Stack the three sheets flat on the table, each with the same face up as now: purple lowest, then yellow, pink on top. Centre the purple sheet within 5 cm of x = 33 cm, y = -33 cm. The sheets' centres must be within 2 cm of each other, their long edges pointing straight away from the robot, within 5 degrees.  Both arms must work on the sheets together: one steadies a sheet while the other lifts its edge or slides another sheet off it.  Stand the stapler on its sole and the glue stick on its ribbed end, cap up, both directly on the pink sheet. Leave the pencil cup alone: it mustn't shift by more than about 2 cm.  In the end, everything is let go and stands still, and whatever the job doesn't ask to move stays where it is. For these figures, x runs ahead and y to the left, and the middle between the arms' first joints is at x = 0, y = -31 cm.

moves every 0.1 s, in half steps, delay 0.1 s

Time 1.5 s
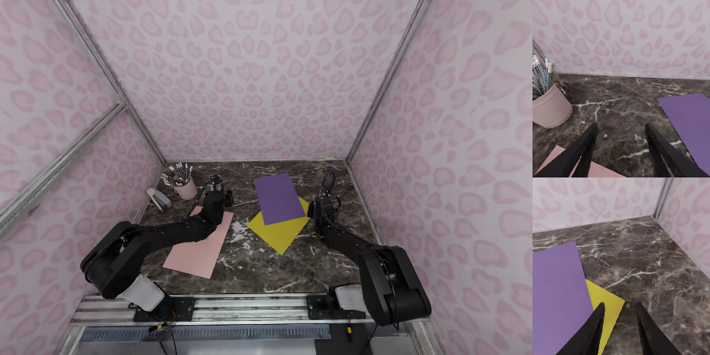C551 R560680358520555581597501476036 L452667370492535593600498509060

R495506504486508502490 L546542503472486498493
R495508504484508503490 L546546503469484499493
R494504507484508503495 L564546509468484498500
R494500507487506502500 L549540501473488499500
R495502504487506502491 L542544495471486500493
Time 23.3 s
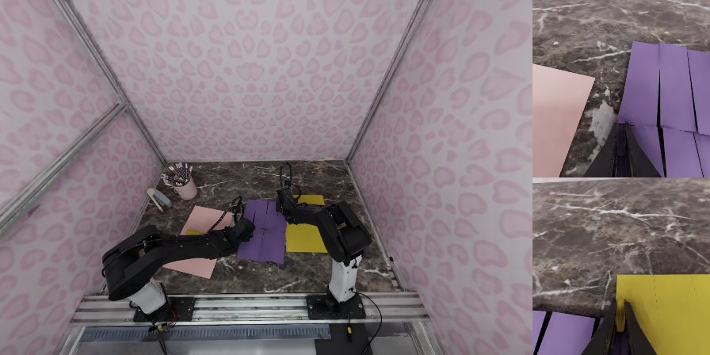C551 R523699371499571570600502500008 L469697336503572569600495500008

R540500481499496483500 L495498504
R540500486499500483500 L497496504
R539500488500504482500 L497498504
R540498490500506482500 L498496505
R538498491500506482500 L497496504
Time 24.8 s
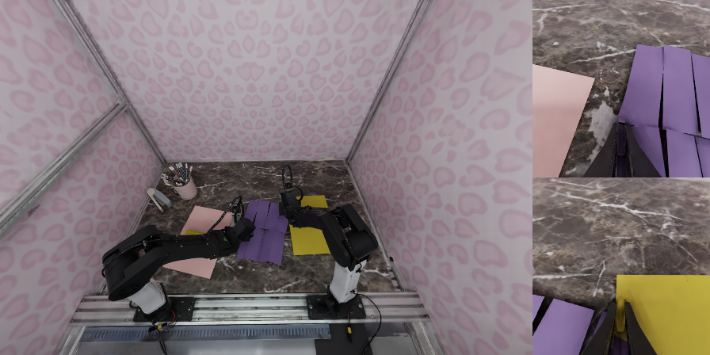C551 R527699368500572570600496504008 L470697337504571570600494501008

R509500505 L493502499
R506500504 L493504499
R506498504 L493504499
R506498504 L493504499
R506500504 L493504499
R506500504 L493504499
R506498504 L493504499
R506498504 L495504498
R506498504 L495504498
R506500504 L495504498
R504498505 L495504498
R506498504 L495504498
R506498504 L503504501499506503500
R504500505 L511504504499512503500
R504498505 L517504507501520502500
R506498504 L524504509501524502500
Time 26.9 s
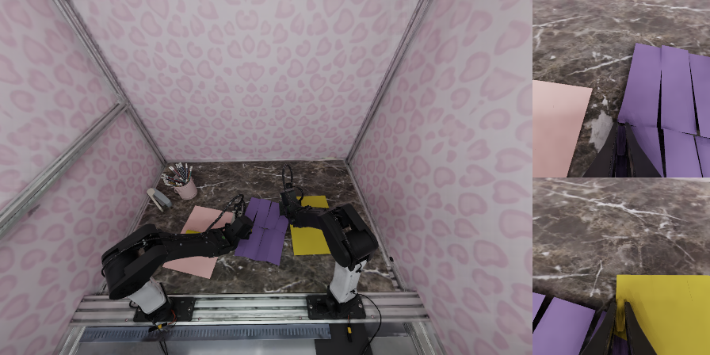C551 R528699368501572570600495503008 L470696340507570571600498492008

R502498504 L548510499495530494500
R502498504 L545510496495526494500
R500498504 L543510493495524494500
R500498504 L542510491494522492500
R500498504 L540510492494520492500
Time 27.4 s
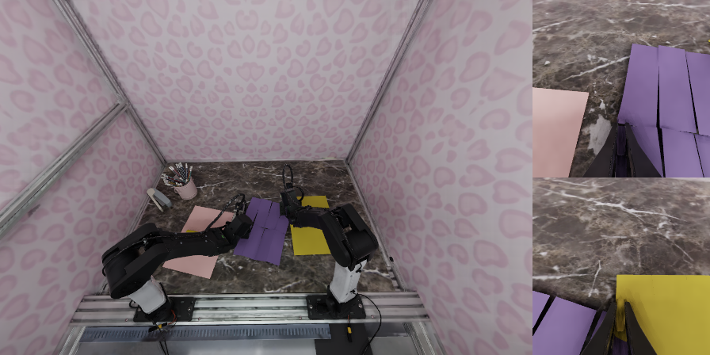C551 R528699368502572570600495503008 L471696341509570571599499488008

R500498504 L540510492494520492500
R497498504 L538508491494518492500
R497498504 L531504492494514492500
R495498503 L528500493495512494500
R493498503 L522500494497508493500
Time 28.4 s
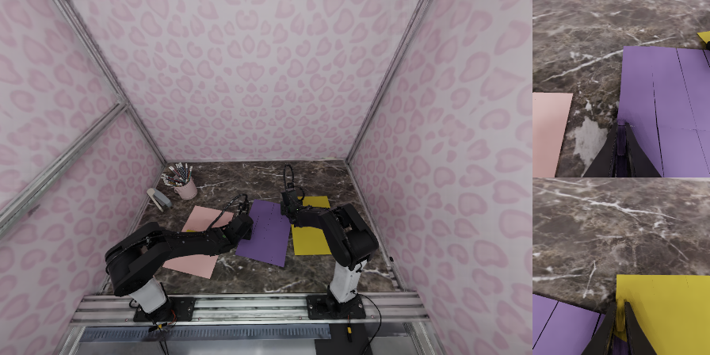C551 R530699368504572569600494501008 L475698340517572568598496480008

R488498503 L504498498
R488498503 L504498498
R490498502 L504498500
R490498502
R490498502
R490498502
R492498502
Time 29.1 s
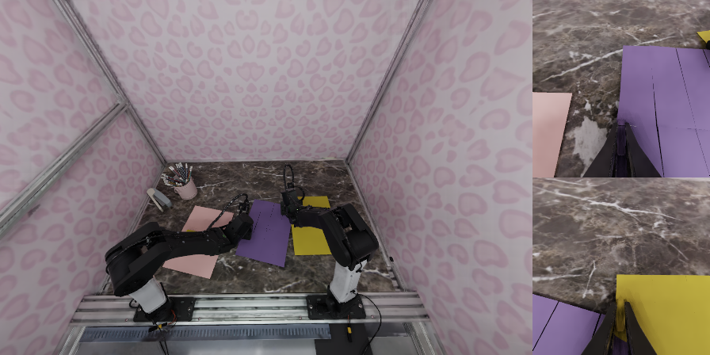C551 R530699368504572569600493501008 L475698340517572567598496480008

R492498502501498502514
R492498502501498502511
R492498502501498502507
R496498502
R496498502
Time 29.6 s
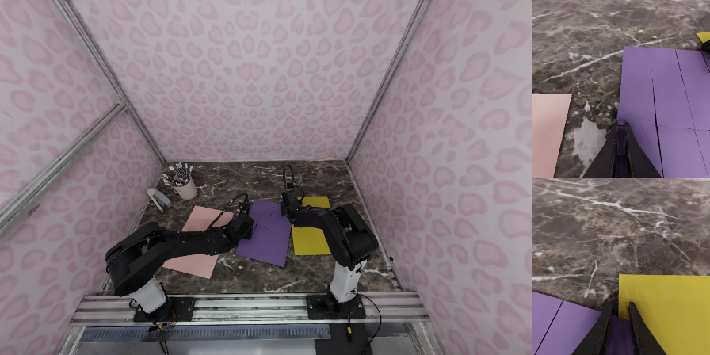C551 R529700368503572569600494502019 L475697340517572568598496480008

R496498502
R496498502501500502518
R496498502500500500518
R500500500500500500511
hold
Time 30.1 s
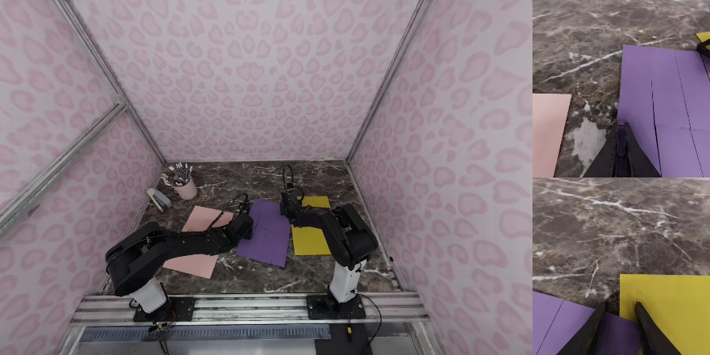C551 R529700368503572569600494502037 L475697340517572568598496480008

hold
hold
hold
hold
R499470503
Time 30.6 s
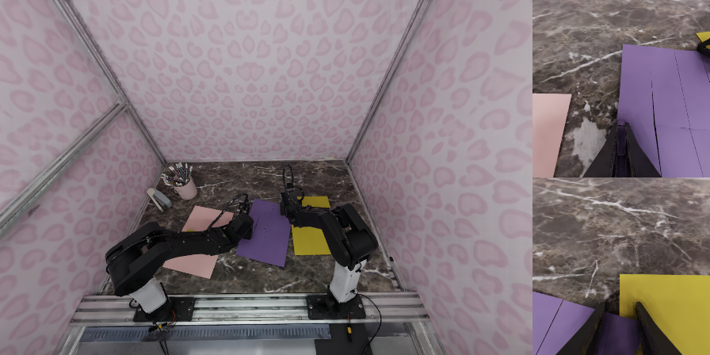C551 R529700368503572569600494502037 L475697340517572568598496480008

R499444503
R501428493494500501500
R500414487489500501500
R495414485487500504500
R492418484486500507500
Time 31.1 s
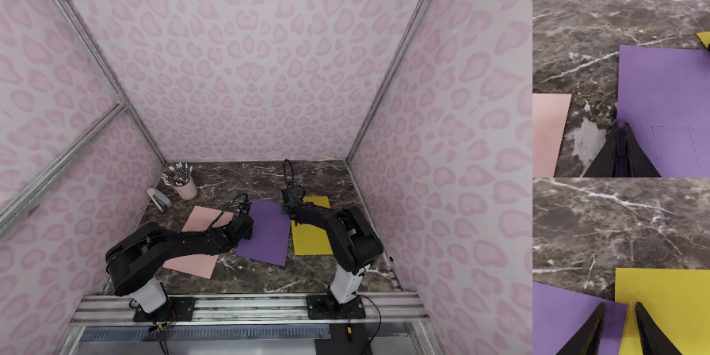C551 R530694365506579561600491502037 L475697340517572568598496480008

R492434479484502508500 L494500496500496500500
R494444478483502506500 L487500495500490500500
R493448481487502506500 L483500493500486500500
R492446488491502509500 L482496491502482499500
R491446491495502509500 L484494490501482497500
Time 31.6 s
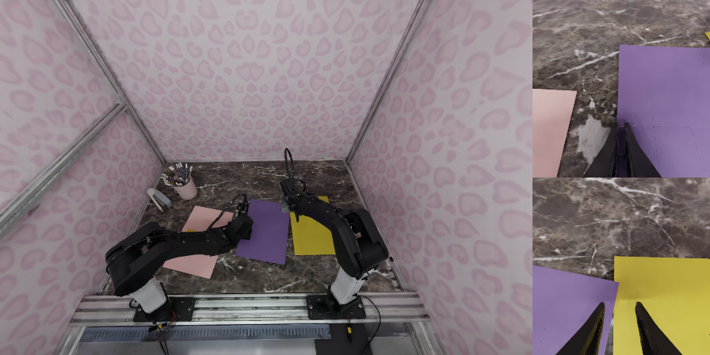C551 R531691360507587549599490502037 L473698340513572568599497485008

R489444496497502508500 L483492488501482497500
R488444499498502510500 L482492491501482497500
R488442499498502510500 L482490491501480497500
R488448503502502510500 L488486493501486497500
R489454505504502509500 L488486493503486496500
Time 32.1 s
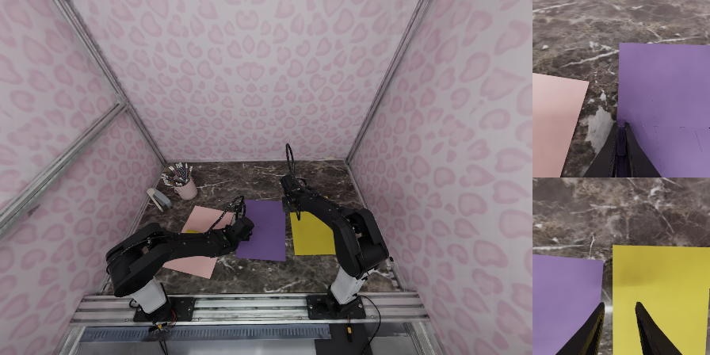C551 R532687356508592538600491502037 L469699338505572569600497496008

R487456506506500508500 L488484493503484496500
R486456513509500509500 L490484494503488496500
R484454518513500509500 L495482494503492496500
R485456520513500509500 L498482496
R485458520515500508500 L501482497
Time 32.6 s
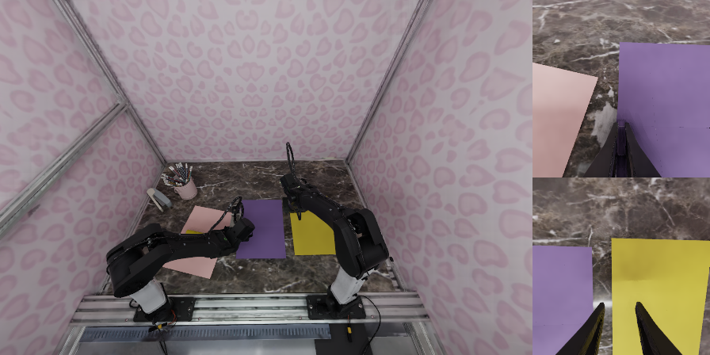C551 R532687354509593534600490502037 L468699337501572569600497502008

R484458523515500508500 L501484497
R484456523516500510500 L503482496
R484458523515500508500 L504484498
R488466517512500507500 L502490499
R491480513509500505500
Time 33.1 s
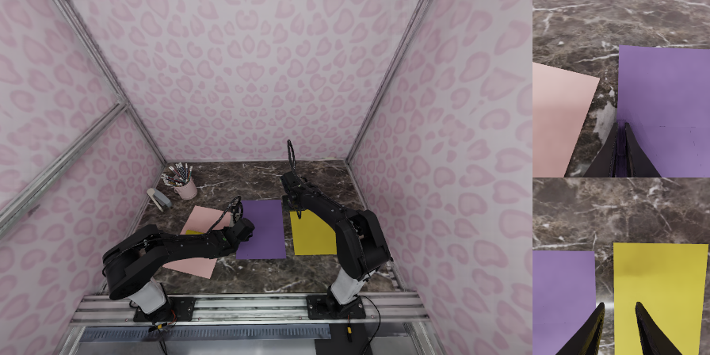C551 R531683356506592539600493501037 L468697337501571570600496503008

R496494506
hold
hold
hold
hold
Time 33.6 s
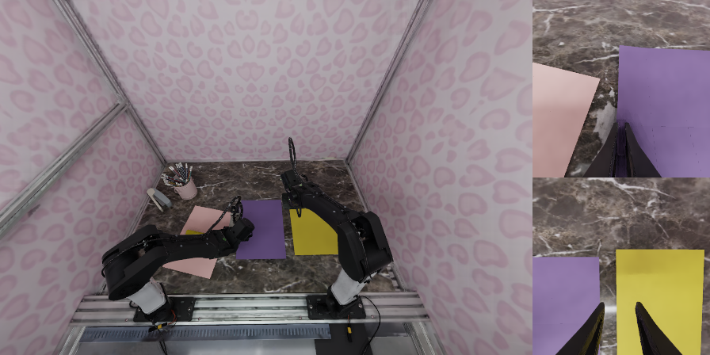C551 R530682357505591541600494501037 L468697337501571570600496503008

hold
hold
R499504498
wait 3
R503534496
R503564496
R503574492
R503582492
R501582497
R501576497
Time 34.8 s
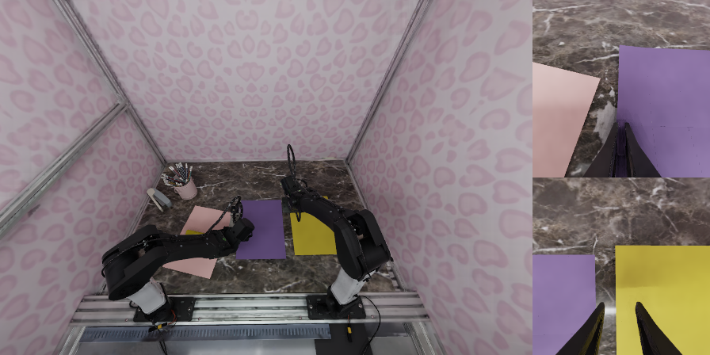C551 R530691357505591542600495501037 L468697337501571570600496503008

R501570497
R500560500
R499556498
R502546495497498499494
R503536492495498498494
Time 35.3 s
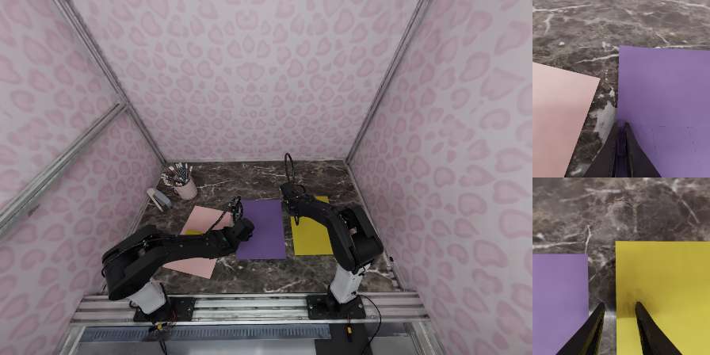C551 R530699357504590542600495500035 L468697337501571570600496503008

R505528491495498498489
R502526490495498498489
R503526488494498496489
R505528487494498496489
R507526486494498496490
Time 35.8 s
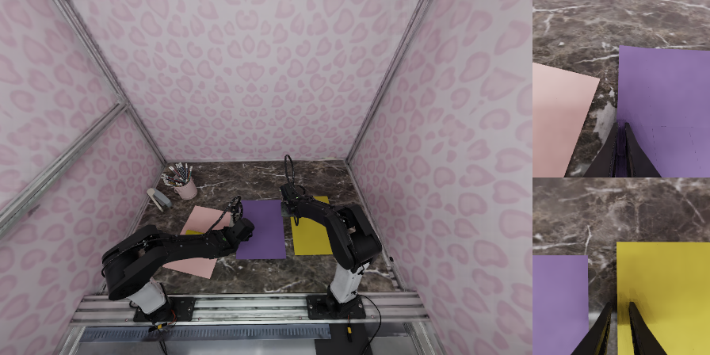C551 R530700358504590544600495500016 L468697337501571570600495503008

R505522487492498497492
R502522486492498497493
R504520485492500497495
R504520485492500497495
R506520484492500497495
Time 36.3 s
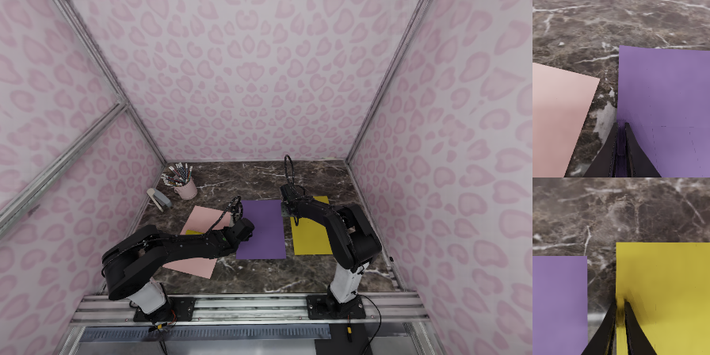C551 R530700358504590544600495501008 L468697337501571570600495503008

R506520484492500497495
R508500485492500497504
R510480484492500497500
R510462484492500497500
R511442486492500497500
R511444486493500499500
R509450491
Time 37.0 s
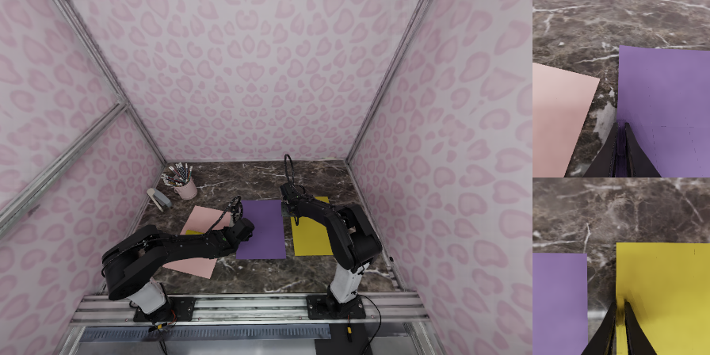C551 R531698356505592539600494501008 L468697337501571570600495503008

R504456500
R501456506
R500456509507500501500
R500456509507500501500
R499460512507500501500
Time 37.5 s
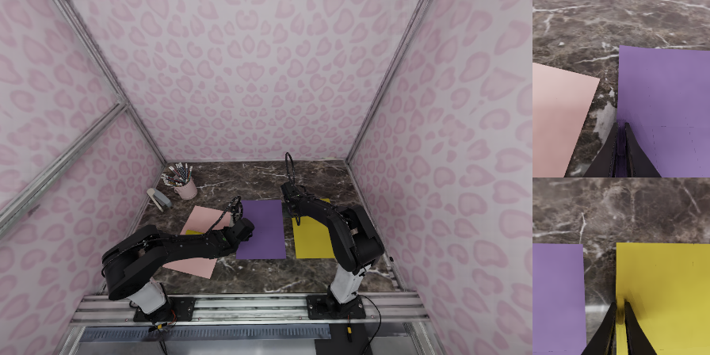C551 R532697354506593537600493501008 L468697337501571570600495503008

R498468514508500503500
R499482512507500501500
R500496504
hold
hold
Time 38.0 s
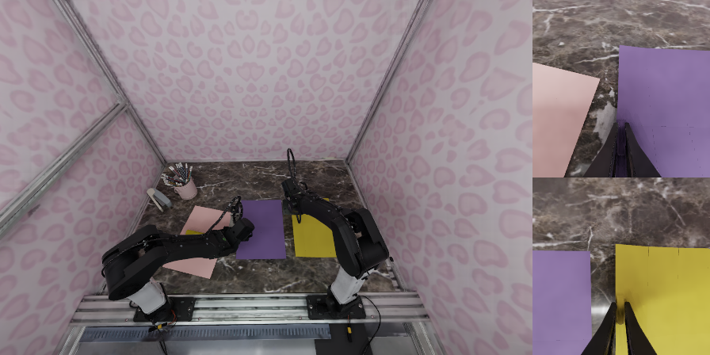C551 R531693356505592540600495501008 L468697337501571570600495503008

hold
hold
hold
hold
R504504498
R504504498
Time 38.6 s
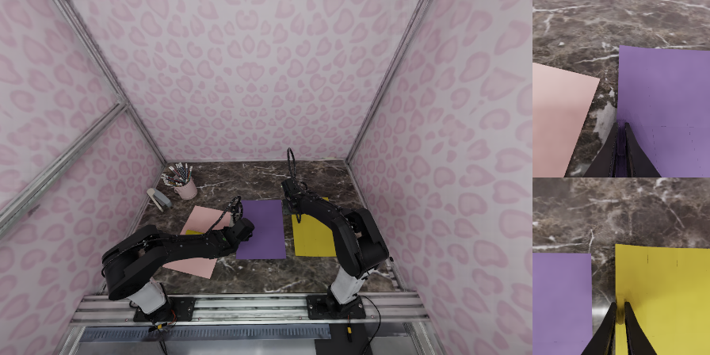C551 R531692357504591541600495501008 L468697337501571570600495503008

R503504496
R503504496
R503504496
R501504497
hold
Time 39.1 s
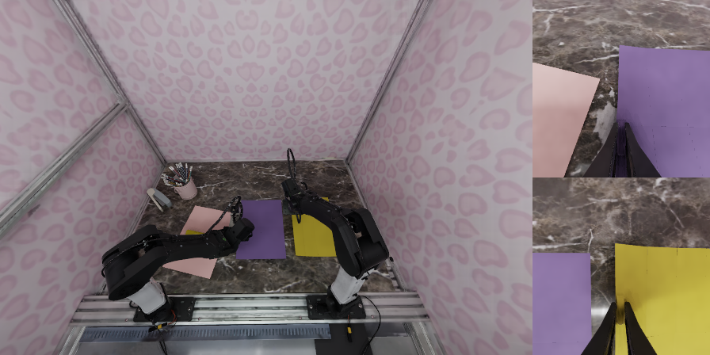C551 R531693357505591541600494501008 L468697337501571570600495503008

hold
hold
L500500500500500500527
L500500500500500500527
L500500500500500500517
hold
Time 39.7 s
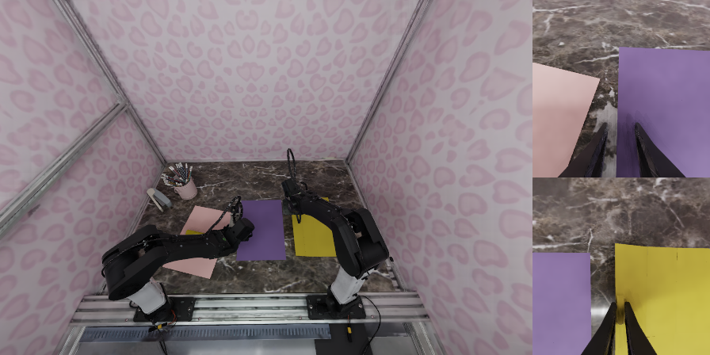C551 R531693357505591541600494501008 L468697337501571570600495503034

hold
hold
R501498497 L500470500
R502492499 L500440500
R502490499 L501424502
R499486498 L502406504499498498500
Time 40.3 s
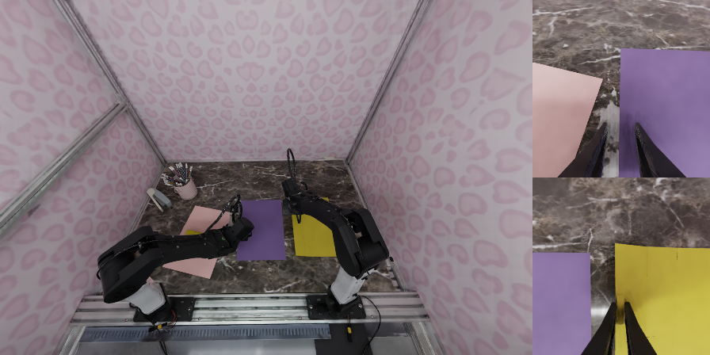C551 R531693356505591541600494501008 L468692337502571570600495503034

R500480500 L496408500
R499478503 L490436494493496503500
R498472505 L477452489486492502500
R497464508 L465464488480486501500
R466462507 L451478486473478495500
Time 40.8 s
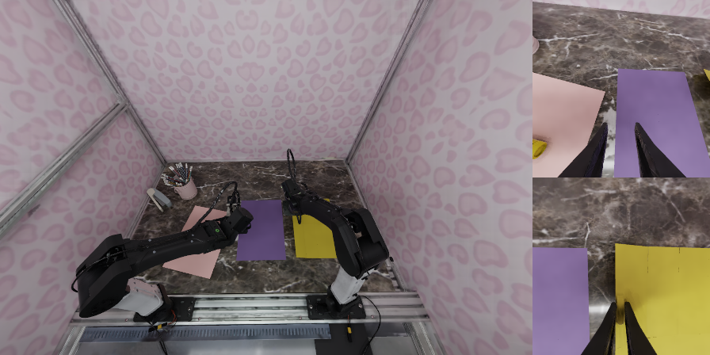C551 R532693355506592538600493501008 L467678337500572569600494506034

R436462506 L442486485469472490500
R437468503 L455498484473478491500
R428480497 L455506479471476490505
R429498491498506501500 L456506477469474486505
R444504494496508500500 L465500483473478486500
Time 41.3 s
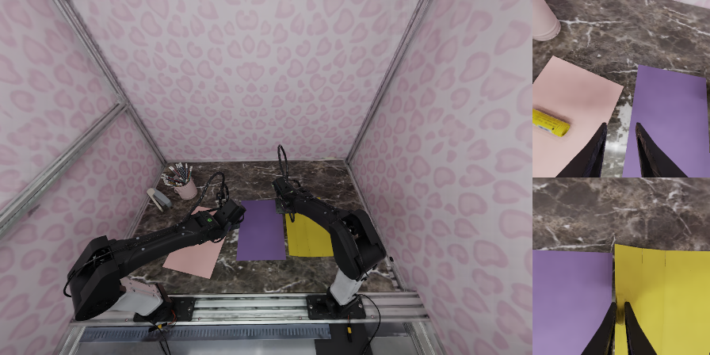C551 R522687355504591542600494504008 L458677336494581558597492521038

R434506492496506500500 L464496484474474483500
R431502491497508499500 L462498480472472482500
R444500494497508499500 L467498482475476485500
R433502490498506501500 L465498481474474483500
R433504490497508499500 L464500480474472482500
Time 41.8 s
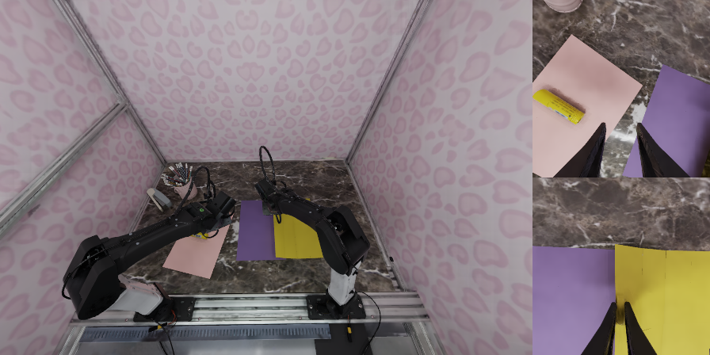C551 R507687353503591541600494504008 L449679335491589544591489541039

R445504495499508498500 L470496483478476482500
R434504492497506499500 L467496482476474483505
R432504492497508499500 L468496480474472479505
R443504496497508499500 L474494483478476482500
R435508493498506496500 L472496482478474482500
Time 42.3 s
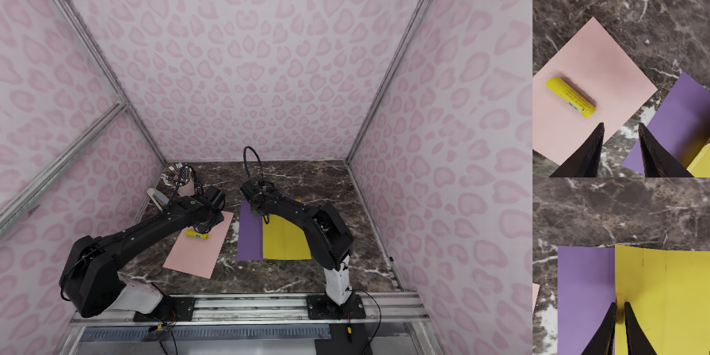C551 R493687353503591542600495504008 L440680334493595531580487558043

R434510492496506495500 L471498481475472481500
R445510495498506496500 L478496482478476482500
R441518493498506496500 L470498483477472480500
R440526491496506495500 L470502479474470479500
R452522496498506496500 L478500482478476482500
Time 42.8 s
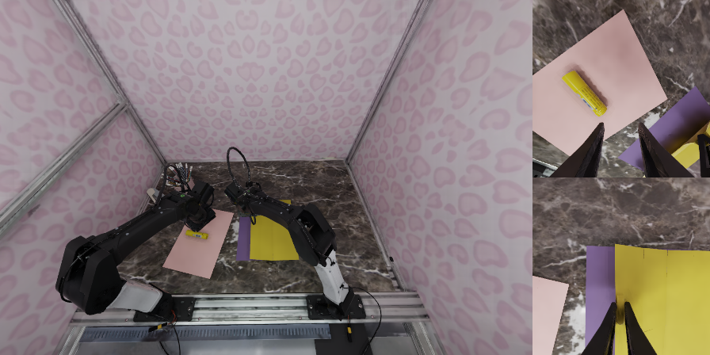C551 R480688352503591542600495503008 L433680332498598520567486573043

R455526493498506496500 L475500481475474481500
R461526492497506495500 L474502479474470477500
R453524498498506496500 L466506479470464474505
R452526496 L460510477467460473505
R473522491497504495500 L481508478473474480500
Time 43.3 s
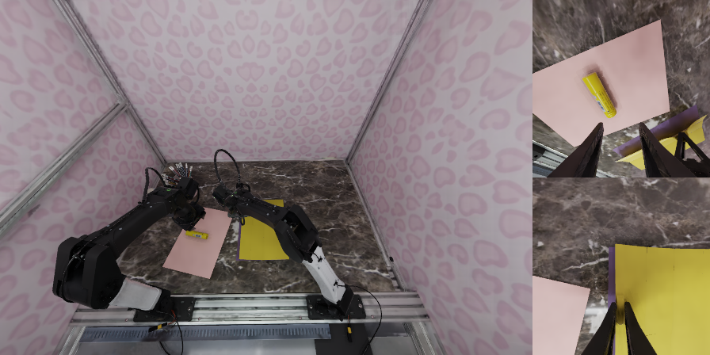C551 R470692352503591542600495503008 L423681331506599510548488587048

R489516492497504495500 L487504477474476479500
R502512495498504496500 L488502479477476480500
R502510499 L486502480477476480500
R502508499 L490502483480482485500
R502508499 L499500483482486484500
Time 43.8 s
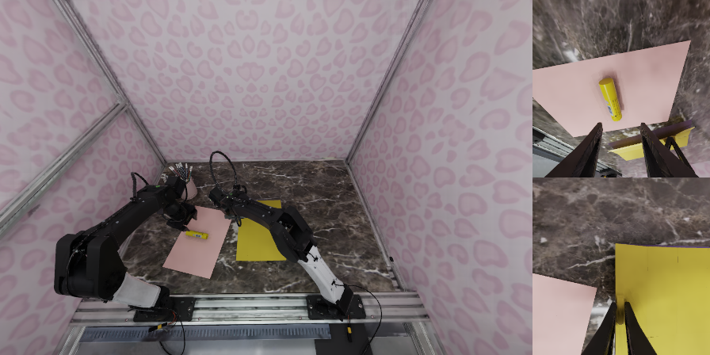C551 R468693351504591541600494503008 L418682330513599503534493594048

R502508499 L499500483482486484500
R499508498 L494500483482484484500
R499506498 L492500484482482484500
L494500483482482484500
L497500484482486486500
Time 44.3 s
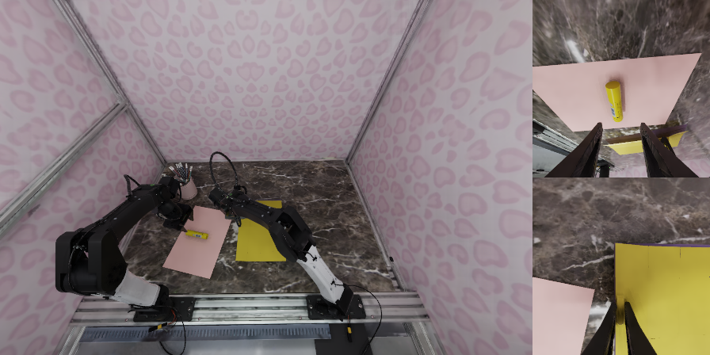C551 R469694351506591541600493501008 L415682329518598500525495597048

L502498486484490490500
L509498487487494491500
L509496487489496492500
L509498487489496492500
L509498487489496492500
